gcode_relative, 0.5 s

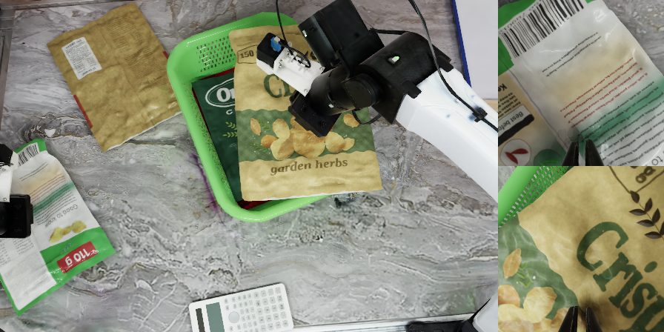R 367 -41 185, 29 34 -89, 78 -62 2, 5. L 280 443 41, 40 -7 -91, -10 -99 3, 4. Camera 41 54 835, 34 -1 -94, -8 -100 -1

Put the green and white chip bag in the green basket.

T1 G91 G1 X36.6 Y39.3 Z-57.7 A0.0 B0.7 C7.9 S0.0
T2 G91 G1 X27.5 Y-105.5 Z45.3 A0.2 B0.9 C-10.6 S0.0
